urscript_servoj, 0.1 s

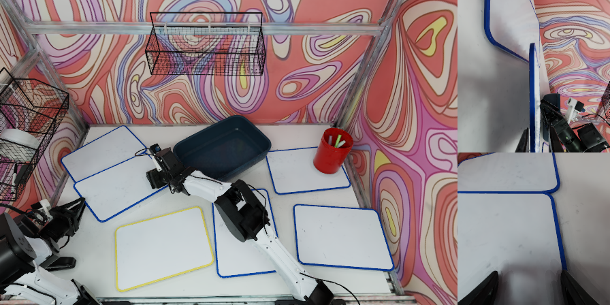R joints 46 152 123 -7 -4 12, 467 200 29, 51 62 -60, 66 -73 -20, 66. L joints 45 95 19 46 60 -55, 313 412 79, 92 -30 -25, 20 -21 96, 18. Camera -120 -74 868, 63 0 -77, -1 -100 0
servoj([0.8069, 2.6586, 2.1384, -0.1273, -0.0719, 0.2117]) # right
rq_move(82) # right
servoj([0.7803, 1.6558, 0.3263, 0.8024, 1.0436, -0.9542]) # left
rq_move(208) # left

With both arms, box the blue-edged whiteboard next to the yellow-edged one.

servoj([0.8370, 2.6715, 2.1414, -0.1337, -0.1368, 0.2005]) # right
rq_move(84) # right
servoj([0.7673, 1.6332, 0.3187, 0.7656, 1.0615, -0.9598]) # left
rq_move(202) # left
